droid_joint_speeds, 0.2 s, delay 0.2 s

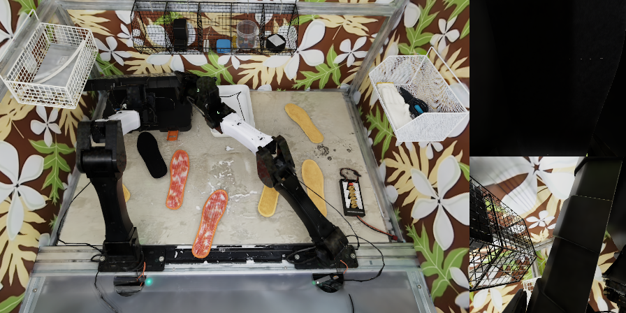R joints 39 158 145 14 -4 114, 578 189 218, 73 69 0, -28 30 -91, 40. L joints 1 125 85 1 0 -91, 583 318 69, 77 2 -63, 63 2 78, 67. Camera -147 8 871, 52 -3 -85, -2 -100 2

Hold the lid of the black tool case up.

[0.00, 0.00, 0.00, 0.00, 0.00, 0.00, 0.60, 0.00, 0.01, 0.01, -0.02, 0.00, 0.00, 0.13]
